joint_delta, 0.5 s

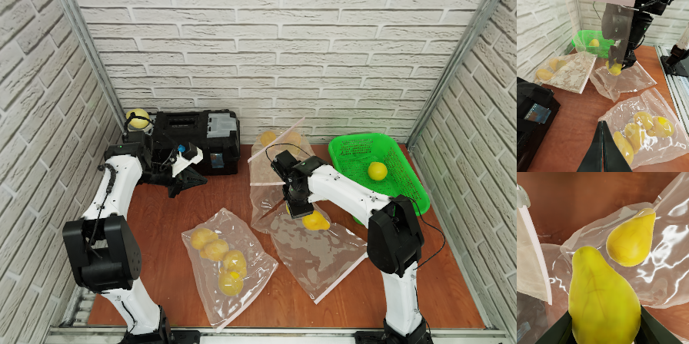R joints 36 119 102 -63 9 110, 370 -66 101, 21 -3 -98, -94 -27 -20, 53. L joints 8 101 91 -69 59 76, 370 211 240, 22 -83 -51, -96 -26 2, 0. Camera -126 51 887, 63 0 -77, 1 -100 0

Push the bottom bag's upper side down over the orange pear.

R503485507498502503493
